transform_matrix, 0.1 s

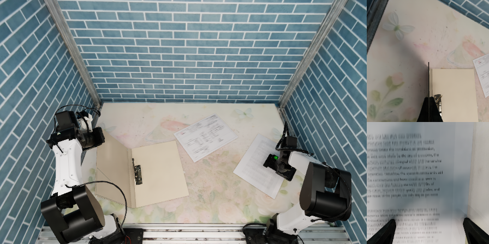R 287 -409 17, 22 -19 -96, -61 -79 2, 84. L 342 391 204, 61 -15 -78, 21 -91 35, 3. Camera -130 55 896, 63 -1 -78, 0 -100 1
right matrix: 0.758 -0.613 0.221 0.287 -0.583 -0.790 -0.191 -0.409 0.292 0.016 -0.956 0.017; gripper: 0.084
left matrix: 0.766 0.212 0.607 0.342 0.375 -0.914 -0.154 0.391 0.522 0.346 -0.780 0.204; gripper: 0.003

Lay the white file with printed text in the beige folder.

right matrix: 0.777 -0.605 0.173 0.277 -0.586 -0.796 -0.154 -0.402 0.231 0.019 -0.973 -0.008
left matrix: 0.759 0.225 0.611 0.343 0.385 -0.912 -0.142 0.394 0.526 0.343 -0.779 0.205; gripper: 0.000
